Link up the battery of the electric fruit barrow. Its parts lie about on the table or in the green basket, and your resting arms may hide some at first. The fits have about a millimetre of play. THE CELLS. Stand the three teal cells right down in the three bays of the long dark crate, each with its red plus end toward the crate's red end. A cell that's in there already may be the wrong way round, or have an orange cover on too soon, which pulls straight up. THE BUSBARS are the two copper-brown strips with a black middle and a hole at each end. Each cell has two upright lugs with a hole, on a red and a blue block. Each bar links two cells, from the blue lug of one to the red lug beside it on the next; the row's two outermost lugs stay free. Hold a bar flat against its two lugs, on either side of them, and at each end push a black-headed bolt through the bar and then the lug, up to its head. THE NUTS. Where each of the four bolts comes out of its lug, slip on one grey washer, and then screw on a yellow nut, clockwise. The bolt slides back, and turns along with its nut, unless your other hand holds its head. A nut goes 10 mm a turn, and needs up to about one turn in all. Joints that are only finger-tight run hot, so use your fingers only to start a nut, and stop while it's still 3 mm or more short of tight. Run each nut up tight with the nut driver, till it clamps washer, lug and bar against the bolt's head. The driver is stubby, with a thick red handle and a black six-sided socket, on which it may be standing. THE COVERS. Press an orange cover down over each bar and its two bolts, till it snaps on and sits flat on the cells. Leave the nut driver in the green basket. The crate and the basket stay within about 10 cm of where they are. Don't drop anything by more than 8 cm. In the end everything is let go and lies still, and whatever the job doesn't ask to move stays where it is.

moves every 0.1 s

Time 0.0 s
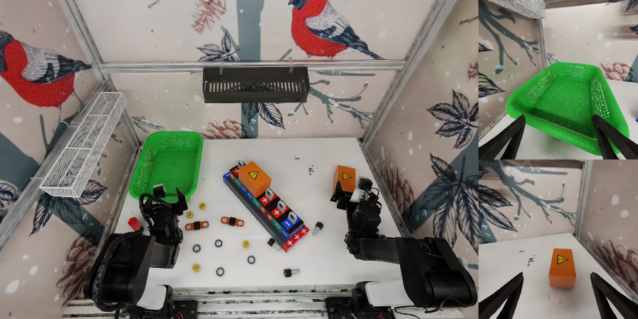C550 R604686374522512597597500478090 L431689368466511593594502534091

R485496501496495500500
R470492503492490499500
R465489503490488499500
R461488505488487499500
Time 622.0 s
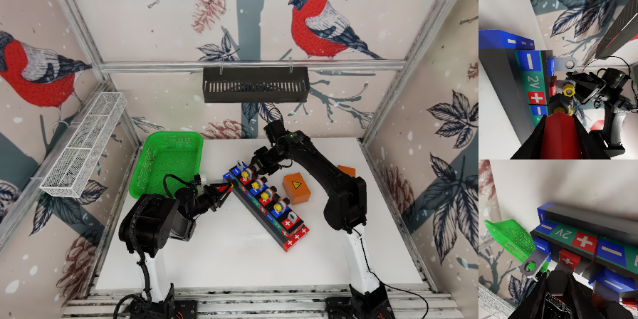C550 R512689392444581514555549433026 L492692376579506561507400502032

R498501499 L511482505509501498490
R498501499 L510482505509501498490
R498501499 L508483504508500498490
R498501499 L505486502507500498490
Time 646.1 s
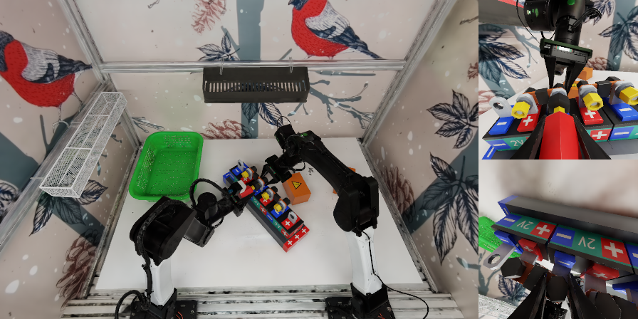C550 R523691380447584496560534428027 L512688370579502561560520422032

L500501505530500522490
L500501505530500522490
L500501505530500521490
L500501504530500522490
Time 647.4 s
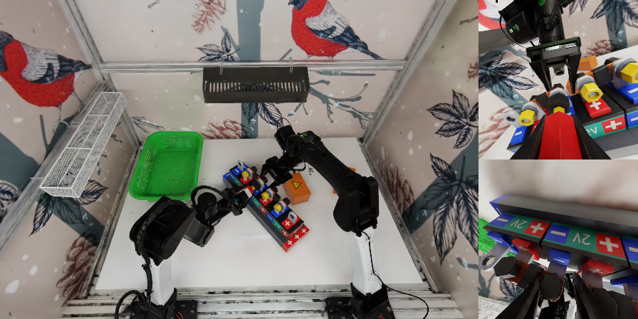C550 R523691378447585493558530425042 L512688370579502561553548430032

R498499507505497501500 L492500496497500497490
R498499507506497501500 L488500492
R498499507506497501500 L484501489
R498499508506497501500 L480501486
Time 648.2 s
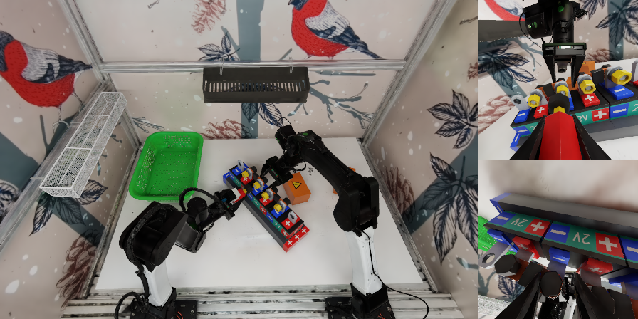C550 R524690378447584492560531426042 L504687366578502563560526424032

R520482514504500501500 L500504494440502455490
R523478509504501502500 L500505494436502452490
R528477505503502502500 L501505494434502451490
R530476499503502503500 L501505494433502450490
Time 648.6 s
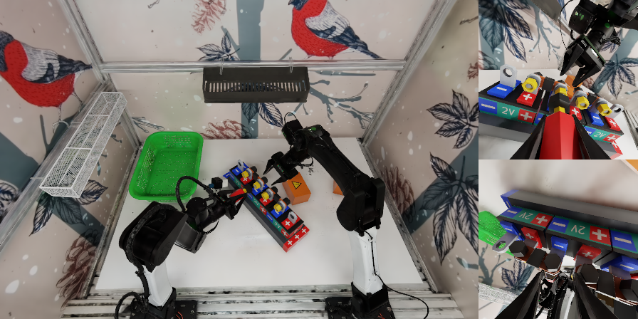C550 R528682377444582492560534427042 L504687366578502562556454431032

R529473496503502503500 L501505494433502450490
R525492494500501503500 L500505494432502450490
R520511494497500503500 L500504494432502450490
R516528495495499503500 L506504485450502463490
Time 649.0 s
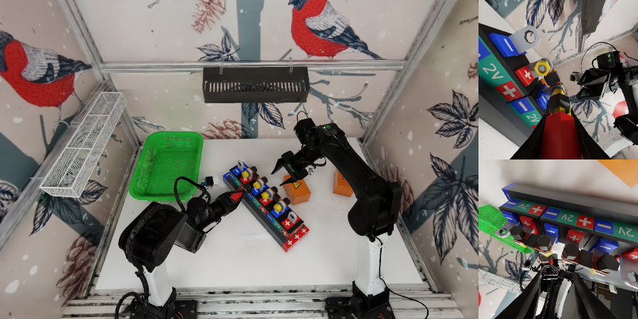C550 R533678371440579489559534427042 L504686366578501562521405476032

R513530500496499503500 L511505478468502477490
R511523505499500503500 L513507474483501489490
R509513510503500503500 L508503482492500494490
R508507513505501502500 L504501488497498497490
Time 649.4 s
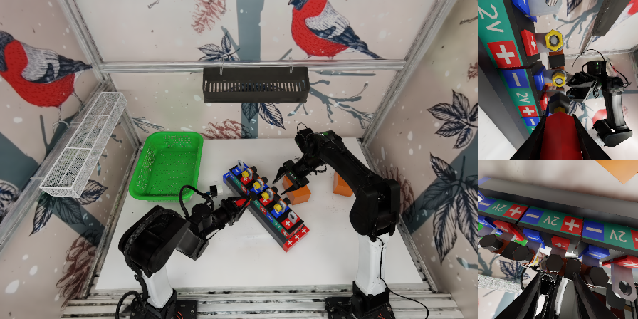C550 R535684368438576481559530425042 L509687359580503559507400495032

R508504514506502501500 L502500490499498498490
R508503514505502500500 L503501488
R509503514505502499500 L503501489
R509504514505502499500 L502501490
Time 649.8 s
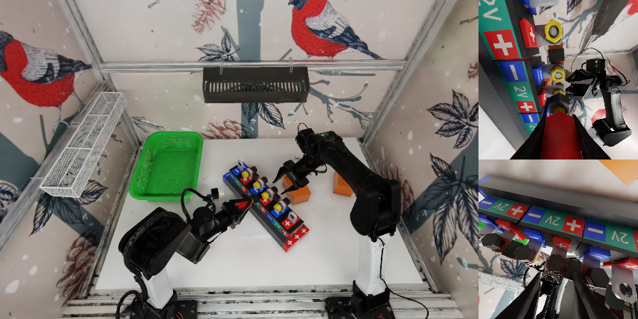C550 R535684369437575483559532426042 L511687356580503560506400496032

R508504513504502499500 L502501491
R505504509503502498500 L503501490
R502504505 L502501491
R501504502 L500501494
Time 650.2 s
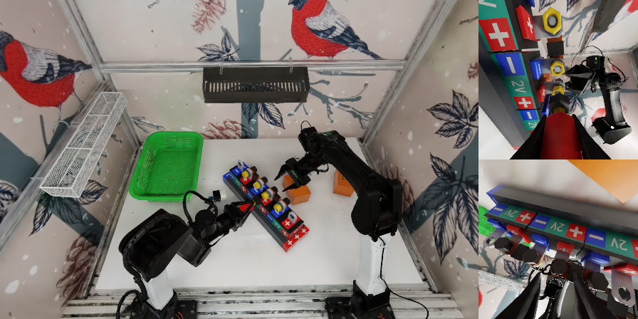C550 R536684371437576487558535426042 L512687354580502560506400495032

R501503500 L498501496
R500502499 L497502497
R500502499 L498502497
R499501499 L498502497
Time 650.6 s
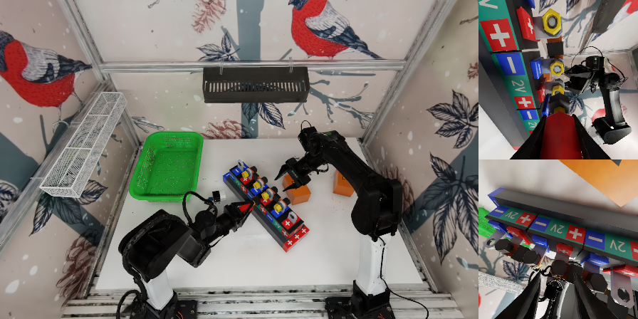C550 R537685372437577487558535426042 L512687354580502561506400495032

R499501499 L499502497
L500501498
hold
hold
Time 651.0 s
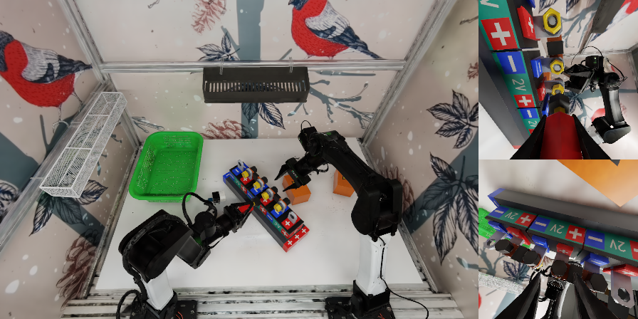C550 R537685372437577487558535426042 L512687353579502561506400495032

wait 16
R495504498 L502501501
R491507495 L504502503499501500490
R492507496 L504502503
R489509494 L505501504
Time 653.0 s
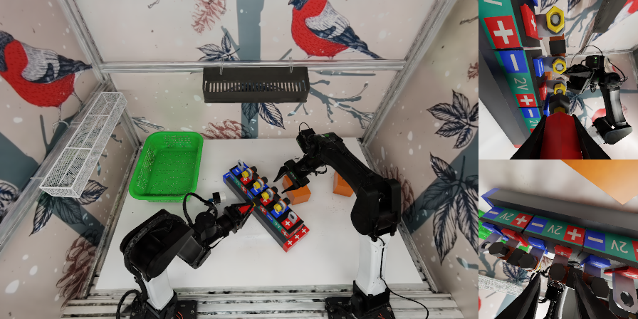C550 R536687371438577486558533425042 L512688353580503560506400496032

R489506496502499501500 L507498505
R490505496 L508497506
R491503497503499501500 L506498505
R491502497503500501500 L503498505
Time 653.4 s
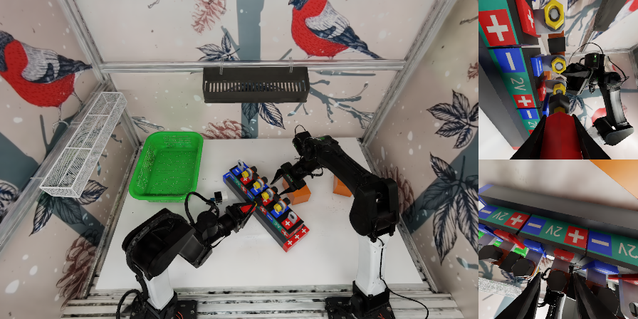C550 R533689370438577485558533425042 L513688353580502560506400496032

R491501496 L502499504
R492500496 L502499504
R495497498503500501500 L502498504
R497494499504500501500 L502499504
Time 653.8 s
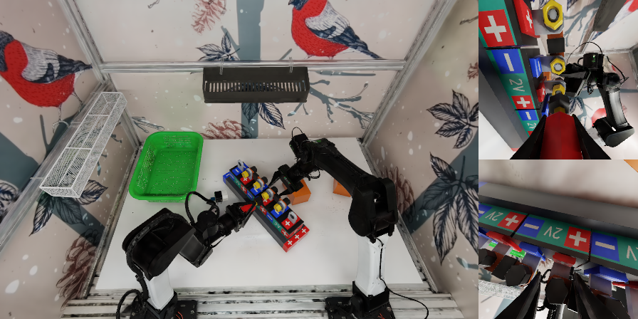C550 R531691369438577485558532425042 L514687354580502560506400495032

R498493499503500501500 L501500503
R499494498503500501500
R499493498503500501500
R499493497503500501500
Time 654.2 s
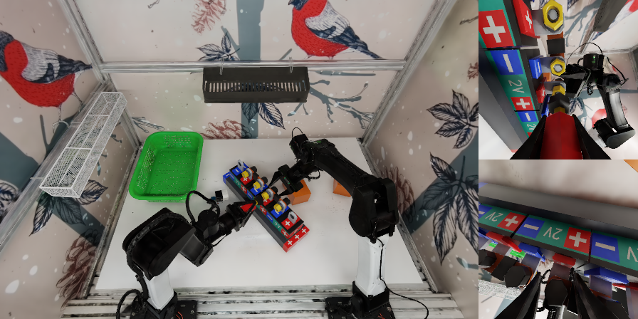C550 R531691369438577486558533425042 L514688354580502560506400496032

R499492499503499501460
R499495499502499501460
R499499499501499500475
R499499499500500500475
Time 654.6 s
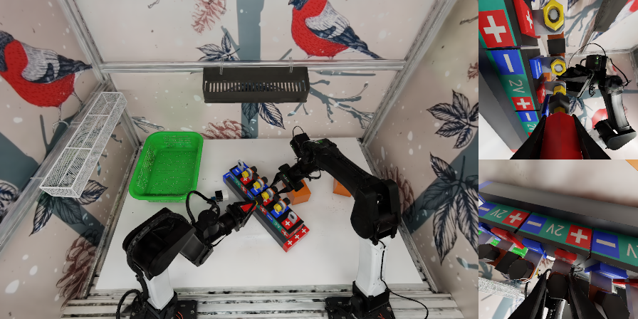C550 R531690369438577487558534426026 L514688354580502560506400496032

R499499499500500500475
hold
hold
R499500499
R499501499
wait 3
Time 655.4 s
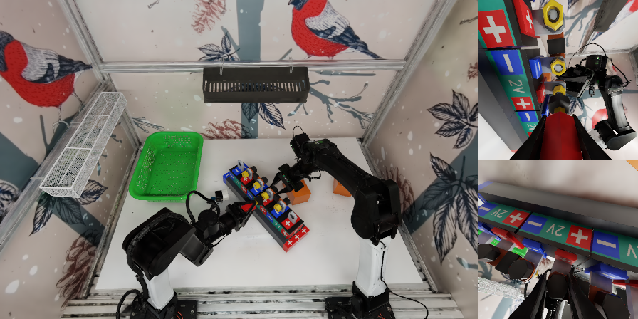C550 R531690369437577488558535426026 L514688354580502560506400496032

hold
L502500501504500502490
L504500504509500505490
L505500504510500507490
L506497505513499508490
L506496504515499509490
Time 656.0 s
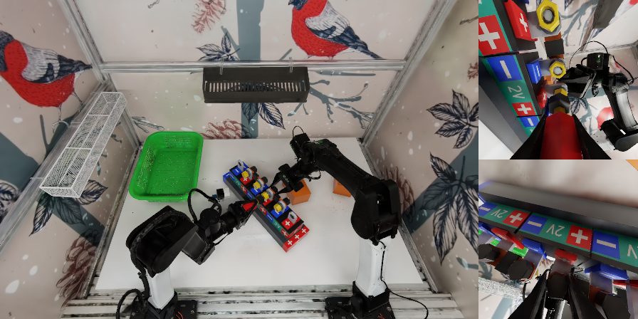C550 R531690369437577488558535426026 L515688356580502560511401489032

L506498504514499509490
L503500502510500507490
L502500500507500504490
L501499499504500503490
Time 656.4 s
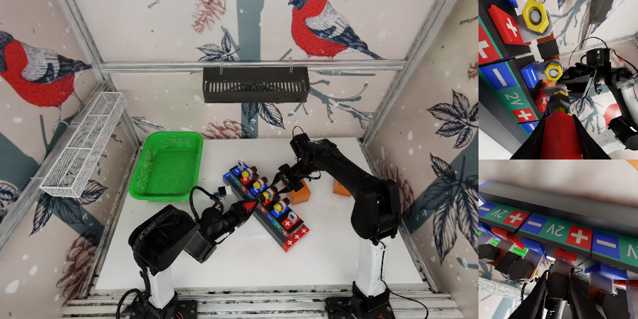C550 R531690369437577488557535426026 L516688357580502560517403482032

L501499499503500502490
L501497499503500501490
L501497499503500501490
L501497499
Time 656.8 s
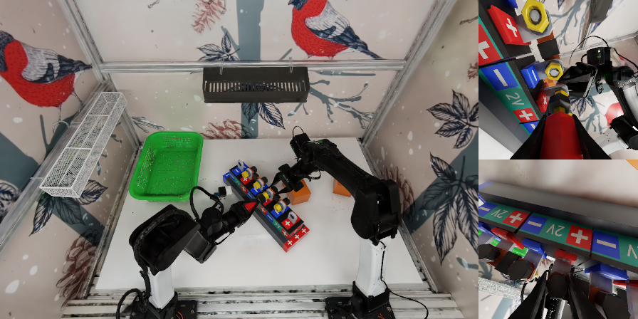C550 R531690369437577488557535426026 L516689357580502560518404480032

L500497499
L500497500
L500498500
L500498500
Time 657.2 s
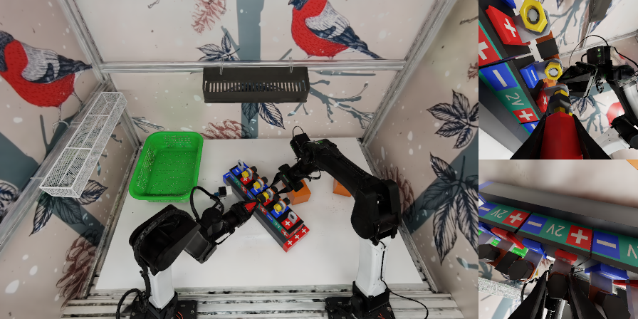C550 R531690369437577488557535426026 L517689357580502560518404479032

L500498500
L500498500
L500498500
L500498500
L500498500
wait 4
L502499501501500500490
L505500503502500501490
